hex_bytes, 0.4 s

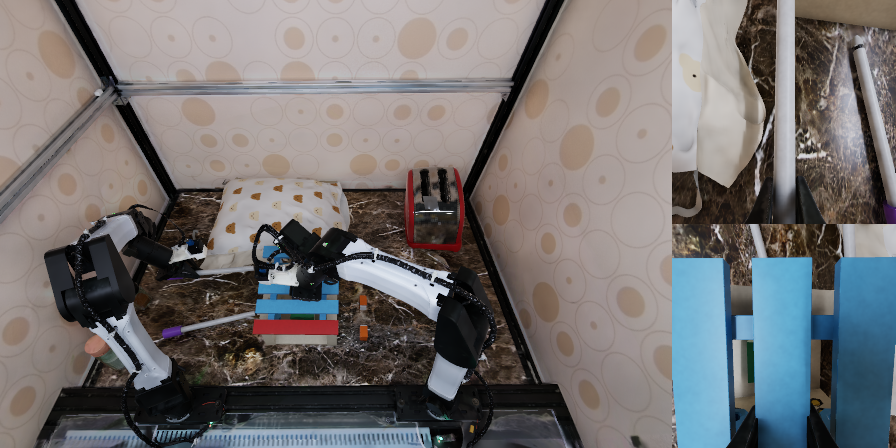R -90 686 375, -34 92 19, 1 -20 98, 32. L -402 777 471, 55 83 5, 12 -1 -99, 14. Camera 866, 0 76 64, 100 0 0

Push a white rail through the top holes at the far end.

800800800800800800C608967EB7707487F1897FFF
